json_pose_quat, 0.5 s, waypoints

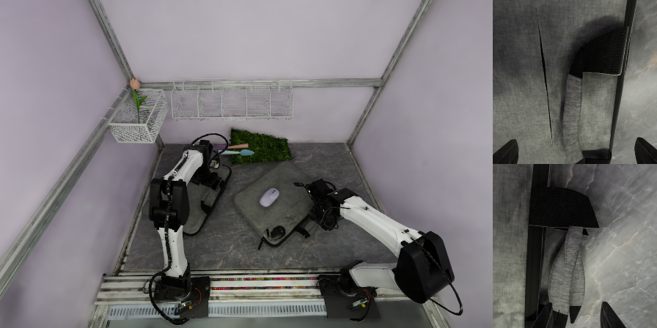R 221 -233 81, 15 -8 -99, -68 -73 -5, 34. L 399 243 90, 4 0 -100, -38 -93 -1, 88. Camera -119 72 875, 64 -1 -77, -2 -100 0
{"right": {"position": [0.221, -0.233, 0.081], "rotation": [0.008, 0.926, -0.368, 0.085], "gripper": 0.034}, "left": {"position": [0.399, 0.243, 0.090], "rotation": [0.003, -0.981, 0.192, -0.022], "gripper": 0.088}}

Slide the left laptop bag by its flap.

{"right": {"position": [0.220, -0.235, 0.081], "rotation": [0.014, 0.925, -0.370, 0.084]}, "left": {"position": [0.392, 0.243, 0.104], "rotation": [-0.009, -0.978, 0.205, -0.038]}}
